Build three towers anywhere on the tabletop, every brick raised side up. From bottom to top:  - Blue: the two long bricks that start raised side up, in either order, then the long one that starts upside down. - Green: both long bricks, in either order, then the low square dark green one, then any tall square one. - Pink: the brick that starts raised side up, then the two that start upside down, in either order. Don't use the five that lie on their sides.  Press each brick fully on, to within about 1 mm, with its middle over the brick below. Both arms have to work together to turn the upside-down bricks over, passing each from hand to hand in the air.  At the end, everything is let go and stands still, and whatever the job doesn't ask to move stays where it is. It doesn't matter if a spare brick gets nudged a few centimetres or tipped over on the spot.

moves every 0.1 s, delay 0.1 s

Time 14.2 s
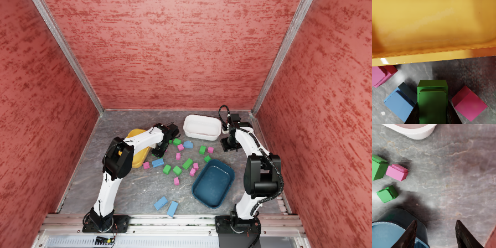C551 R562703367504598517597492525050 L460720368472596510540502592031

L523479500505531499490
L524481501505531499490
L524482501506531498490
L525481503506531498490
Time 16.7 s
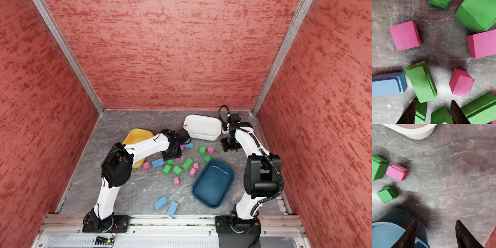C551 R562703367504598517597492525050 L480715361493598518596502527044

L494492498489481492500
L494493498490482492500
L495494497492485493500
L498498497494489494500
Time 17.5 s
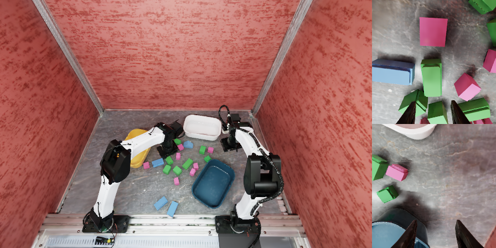C551 R562703367504598517597492525050 L476714361499600503586499552044

L502502500499497498500
L502502500
L502501501
L502501501
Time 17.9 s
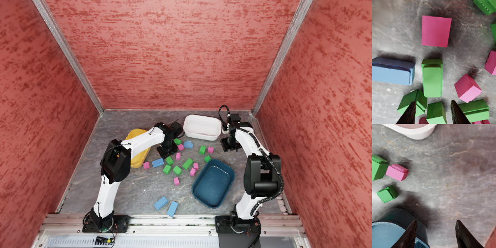C551 R562703367504598517597492525050 L476715361500600502584499554044

hold
hold
hold
hold
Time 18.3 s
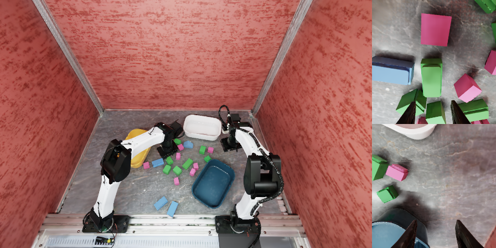C551 R562703367504598517597492525050 L477715361501600501584499554044

hold
hold
hold
L500509498499500499500
L500517497
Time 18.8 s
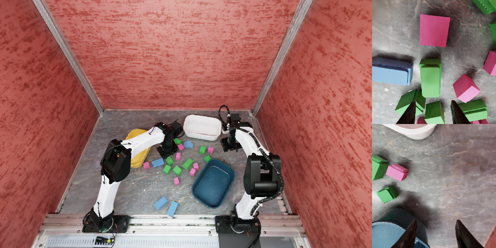C551 R562703367504598517597492525050 L477715361501600501584498555044

L500521496
L501518499
L503514502
L503511503
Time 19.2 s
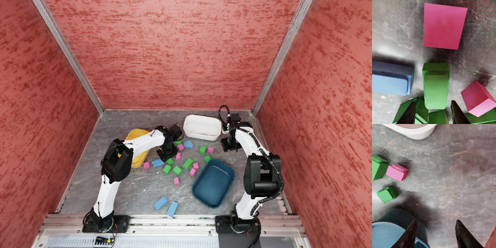C551 R562703367504598517597492525050 L476721360501600499584500555044

L503510502
L502508501
L501508500
L501508500
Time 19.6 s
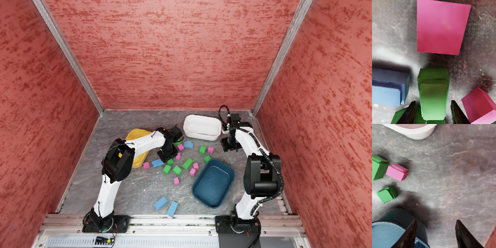C551 R562703367504598517597492525050 L476724360502600500584498555044

L501509500
L501506500
L501504500
hold
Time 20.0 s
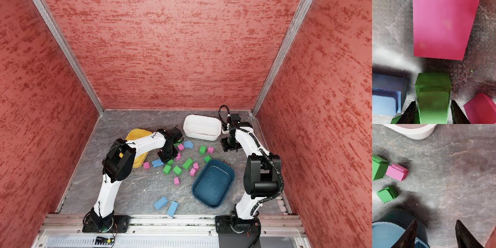C551 R562703367504598517597492525050 L476726360502600500584498555044

hold
hold
hold
L500500499499500500460
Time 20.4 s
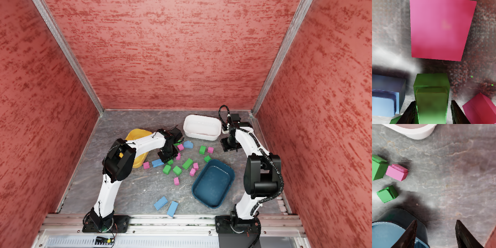C551 R562703367504598517597492525050 L477727360502600501584498555044

L500500499499500500460
L500500499499500500470
L500500499499500500470
L500500499499500500470
L501484499
L501469499500502500490
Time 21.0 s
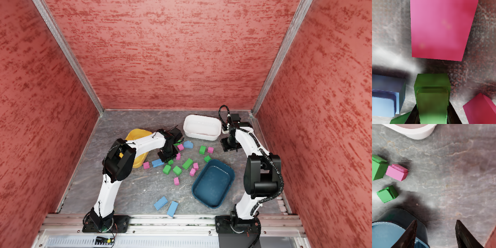C551 R562703367504598517597492525050 L477727360502600500584498555031

L504465499500509500490
L507466499501517500490
L510471496501524501490
L512476495501527501490
